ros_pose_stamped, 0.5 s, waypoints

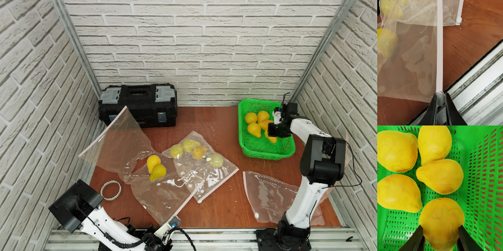R 481 -383 74, 46 -3 -89, -7 -100 0, 41. L 35 157 52, 65 -23 -72, -61 -72 -32, 12. Camera -127 67 883, 63 -1 -78, -1 -100 0
right_pose: {position: {x: 0.4806, y: -0.3831, z: 0.0741}, orientation: {x: 0.972, y: -0.032, z: 0.235, w: 0.009}}
right_gripper: {position: 0.0410}
left_pose: {position: {x: 0.0355, y: 0.1568, z: 0.0524}, orientation: {x: -0.851, y: 0.372, z: -0.370, w: 0.027}}
left_gripper: {position: 0.0120}

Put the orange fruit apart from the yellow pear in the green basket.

right_pose: {position: {x: 0.4788, y: -0.3827, z: 0.0744}, orientation: {x: 0.973, y: -0.033, z: 0.230, w: 0.008}}
right_gripper: {position: 0.0369}
left_pose: {position: {x: 0.0356, y: 0.1570, z: 0.0524}, orientation: {x: -0.851, y: 0.372, z: -0.370, w: 0.028}}
left_gripper: {position: 0.0080}
